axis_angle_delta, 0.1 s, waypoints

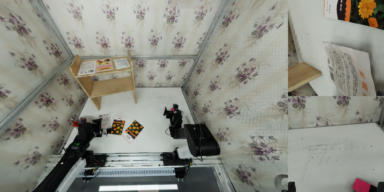R 363 -317 114, 97 -9 -22, -10 -99 -3, 90. L 240 280 77, 79 -8 -61, -60 6 -79, 89. Camera -61 -62 796, 64 -2 -76, -2 -100 1

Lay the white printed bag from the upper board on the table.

right position: 0.0 0.0 0.0; rotation: -0.09 -0.97 0.21 0.1
left position: -2.2 -0.3 -0.2; rotation: 0.17 0.98 -0.14 5.5
